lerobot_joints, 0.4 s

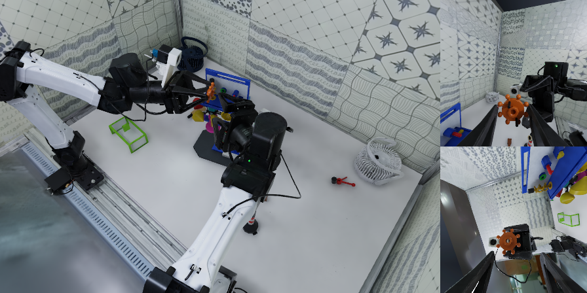R joints 13 58 50 3 -58 100, 260 -98 363, 32 95 -4, -26 4 -96, 67. L joints -49 76 49 41 15 -10, 270 -45 380, 45 -87 22, -89 -43 14, 47. Camera -112 -423 856, 46 40 -79, 66 -75 0
{"right_j1.pos": 12.7, "right_j2.pos": 58.0, "right_j3.pos": 50.0, "right_j4.pos": 3.1, "right_j5.pos": -57.5, "right_j6.pos": 100.4, "right_grip.pos": 75, "left_j1.pos": -49.3, "left_j2.pos": 76.3, "left_j3.pos": 49.0, "left_j4.pos": 41.2, "left_j5.pos": 14.6, "left_j6.pos": -10.1, "left_grip.pos": 53}

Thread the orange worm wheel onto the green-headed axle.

{"right_j1.pos": 13.2, "right_j2.pos": 57.4, "right_j3.pos": 50.5, "right_j4.pos": 4.7, "right_j5.pos": -56.4, "right_j6.pos": 100.6, "right_grip.pos": 76, "left_j1.pos": -49.2, "left_j2.pos": 76.4, "left_j3.pos": 49.0, "left_j4.pos": 40.5, "left_j5.pos": 14.6, "left_j6.pos": -10.1, "left_grip.pos": 0}
